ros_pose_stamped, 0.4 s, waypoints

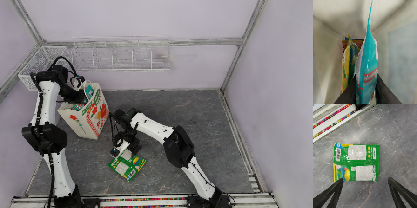R 235 94 90, -30 28 -91, 55 83 8, 96. L 455 313 223, 26 -28 -92, -21 -95 23, 30. Camera -112 -59 881, 64 -1 -77, -2 -100 0
right_pose: {position: {x: 0.2345, y: 0.0940, z: 0.0903}, orientation: {x: -0.272, y: -0.939, z: -0.097, w: 0.189}}
right_gripper: {position: 0.0964}
left_pose: {position: {x: 0.4546, y: 0.3130, z: 0.2234}, orientation: {x: 0.976, y: -0.088, z: 0.146, w: 0.132}}
left_gripper: {position: 0.0302}

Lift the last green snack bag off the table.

right_pose: {position: {x: 0.2188, y: 0.0835, z: 0.0821}, orientation: {x: -0.258, y: -0.936, z: -0.057, w: 0.231}}
right_gripper: {position: 0.0976}
left_pose: {position: {x: 0.4549, y: 0.3132, z: 0.2229}, orientation: {x: 0.977, y: -0.087, z: 0.145, w: 0.130}}
left_gripper: {position: 0.0230}
